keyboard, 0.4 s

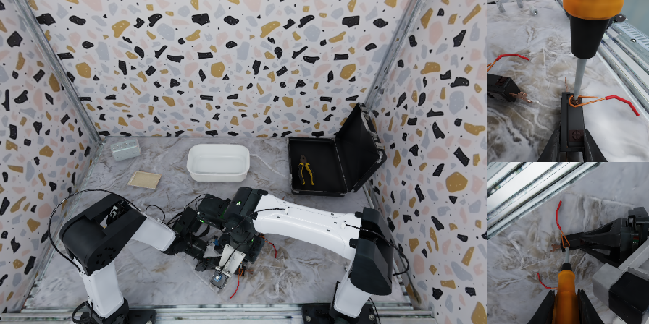R 11 702 278, 0 100 0, -87 0 49, 21. L -23 827 295, 84 46 -28, -30 -2 -95, 23. Camera 855, 2 75 66, 100 -3 0

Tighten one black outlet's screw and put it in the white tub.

R> x21 L> x23
